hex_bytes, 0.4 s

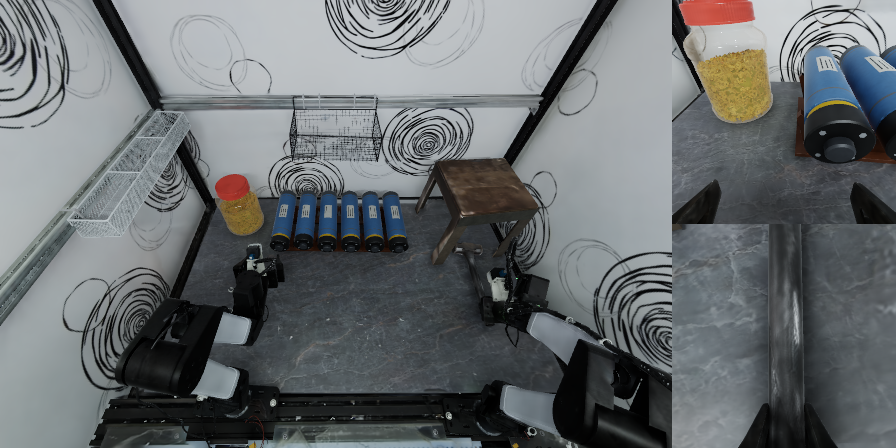R 456 774 326, 4 86 51, 100 -1 -6, 25. L -225 697 442, -9 23 97, 100 4 9, 93. Camera 798, 0 77 64, 100 0 0

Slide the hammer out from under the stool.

57D7F868080480080AFFF800800800800800800000
